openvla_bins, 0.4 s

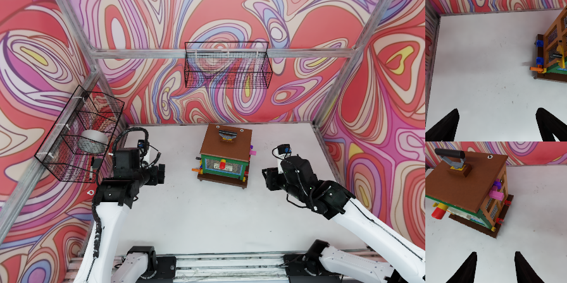R 207 108 738, -26 -18 95, 96 -5 26, 43. L -228 104 753, 3 -8 100, 100 3 -3, 86. Camera 905, -1 -63 -77

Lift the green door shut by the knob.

147 132 123 145 112 99 119 128 128 128 128 128 128 242
